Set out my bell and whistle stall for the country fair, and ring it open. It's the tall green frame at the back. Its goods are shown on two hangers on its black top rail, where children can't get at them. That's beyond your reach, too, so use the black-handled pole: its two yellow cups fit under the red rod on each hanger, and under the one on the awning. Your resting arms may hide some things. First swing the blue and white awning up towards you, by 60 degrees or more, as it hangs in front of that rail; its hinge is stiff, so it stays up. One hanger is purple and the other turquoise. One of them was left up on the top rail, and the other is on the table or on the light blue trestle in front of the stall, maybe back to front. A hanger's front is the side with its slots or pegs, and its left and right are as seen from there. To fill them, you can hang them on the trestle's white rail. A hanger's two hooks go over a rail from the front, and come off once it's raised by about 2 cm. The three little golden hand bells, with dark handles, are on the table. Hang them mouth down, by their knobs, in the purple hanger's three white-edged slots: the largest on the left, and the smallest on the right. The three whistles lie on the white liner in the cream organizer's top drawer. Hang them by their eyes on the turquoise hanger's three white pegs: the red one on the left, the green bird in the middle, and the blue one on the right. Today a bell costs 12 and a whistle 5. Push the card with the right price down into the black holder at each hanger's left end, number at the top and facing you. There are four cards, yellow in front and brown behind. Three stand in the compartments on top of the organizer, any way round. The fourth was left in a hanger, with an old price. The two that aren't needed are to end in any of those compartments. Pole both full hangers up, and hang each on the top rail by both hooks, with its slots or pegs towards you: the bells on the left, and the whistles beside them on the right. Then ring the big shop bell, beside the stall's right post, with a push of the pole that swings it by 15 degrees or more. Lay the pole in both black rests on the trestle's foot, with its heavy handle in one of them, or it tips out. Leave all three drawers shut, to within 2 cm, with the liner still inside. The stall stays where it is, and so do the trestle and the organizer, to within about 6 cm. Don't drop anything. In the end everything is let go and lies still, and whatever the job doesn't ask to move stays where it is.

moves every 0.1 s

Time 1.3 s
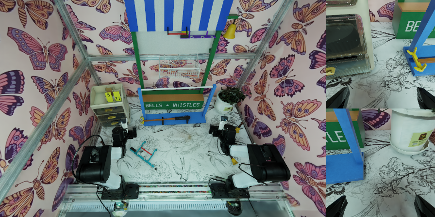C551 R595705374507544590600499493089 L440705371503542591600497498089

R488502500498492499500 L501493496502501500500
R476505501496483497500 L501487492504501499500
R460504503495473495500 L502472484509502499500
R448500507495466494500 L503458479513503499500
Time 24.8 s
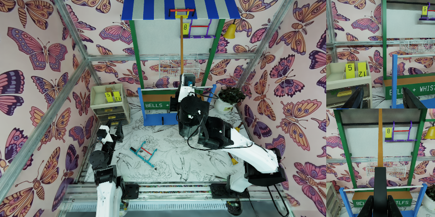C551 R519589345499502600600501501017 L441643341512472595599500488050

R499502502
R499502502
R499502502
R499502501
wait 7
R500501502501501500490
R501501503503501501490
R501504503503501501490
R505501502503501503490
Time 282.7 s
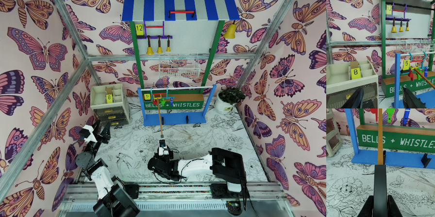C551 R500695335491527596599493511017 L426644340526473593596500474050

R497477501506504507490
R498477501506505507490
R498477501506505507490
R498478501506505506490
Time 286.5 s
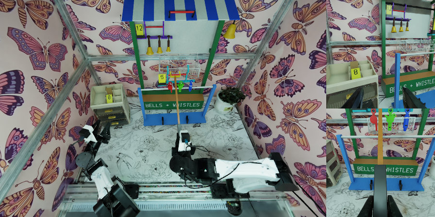C551 R522648328493510599600499507017 L426644340526473593596500474050

R511465534501503497490
R505464538501501498490
R502461541501499500490
R502461543501498501490
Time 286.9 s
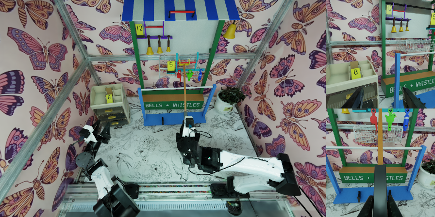C551 R529639340503509600600495498017 L426644340526473593596500474050

R501461545502497502490
R500462546502495502490
R498465548502494501490
R496467548501493500490
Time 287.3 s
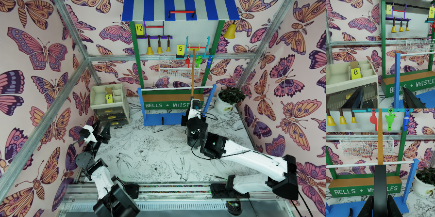C551 R537627355509507599600497491017 L426644340526473593596500474050

R495469548501492500490
R495471545501491500490
R496474542501491500490
R494478539501491500490
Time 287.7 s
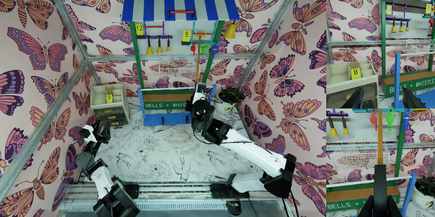C551 R542618368511505599599499489017 L426644340526473593596500474050

R493480537501491500490
R489487534501491500490
R486492532500491500490
R483496530500491500490
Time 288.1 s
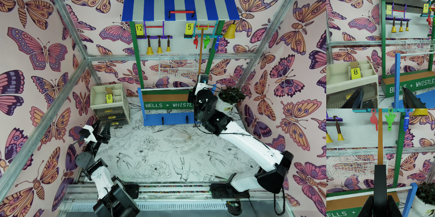C551 R545614377511505599599498489017 L426644340526473593596500474050

R483498529500492500490
R484498521501492501490
R485496514501493502490
R485494509502493502490
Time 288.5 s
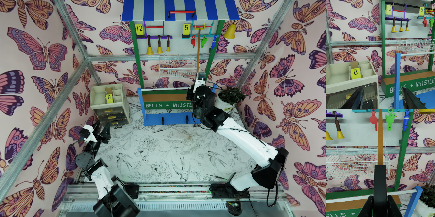C551 R544615381510506599599497490017 L426644340526473593596500474050

R486493508502493502490
R486494508502493502490
R486494508502493503490
R488495507502494502490
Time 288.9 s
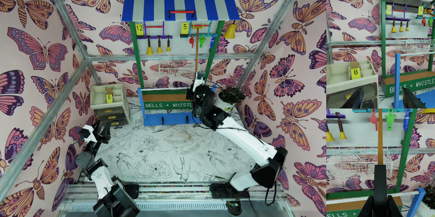C551 R542615382507506600600497493017 L426644340526473593596500474050

R491496505502496502490
R495495502502498502490
R498495501
R501495500
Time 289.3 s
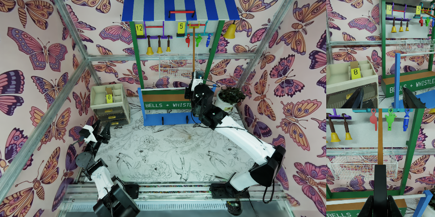C551 R540614383504505600600498496017 L426644340526473593596500474050

R501497499
hold
hold
hold
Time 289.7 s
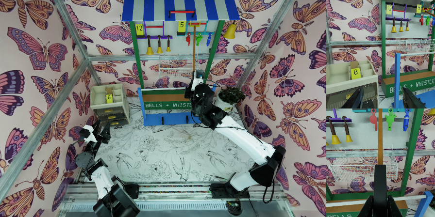C551 R540614383504504600600499496017 L426644340526473593596500474050

hold
R502501503499498500490
R502501506499496500490
R505501509499495500490
R505501510499494500490
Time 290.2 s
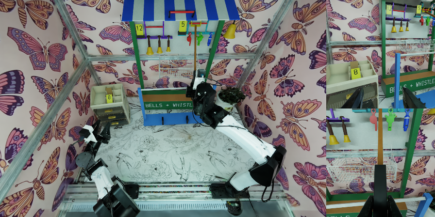C551 R542614386503504600600499497017 L426644340526473593596500474050

R503501509499494500490
R502501508499493500490
R502501507499493500490
R502501507499494500490
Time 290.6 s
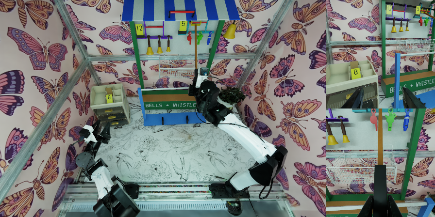C551 R545614389499505600600500501017 L426644340526473593596500474050

R501501505499495500490
R501501504499496500490
R502501504499496500490
R504501504499497500490
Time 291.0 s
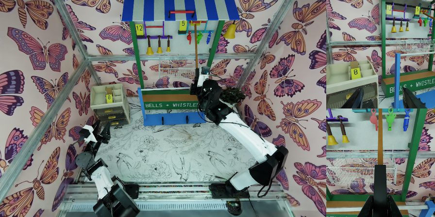C551 R546614391497505600600500503017 L426644340526473593596500474050

R503501503
hold
R498501500
R498501499
